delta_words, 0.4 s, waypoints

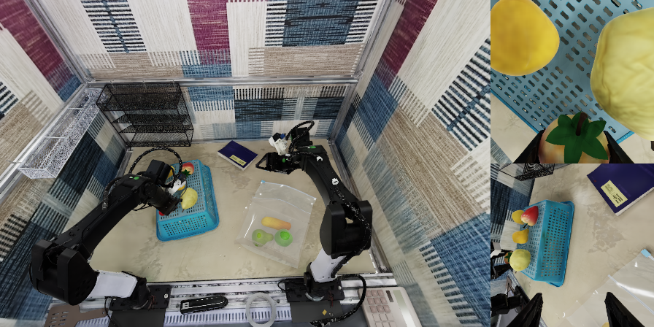R 60 665 507, -72 63 29, 69 65 32, 60. L -312 739 387, -1 97 26, 81 16 -56, 53. Camera 883, -2 79 62, 100 2 0

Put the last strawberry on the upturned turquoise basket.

R right 0 tipaway 0 L left 1 down 7 away 4 cw 1 tipleft 1 open 18
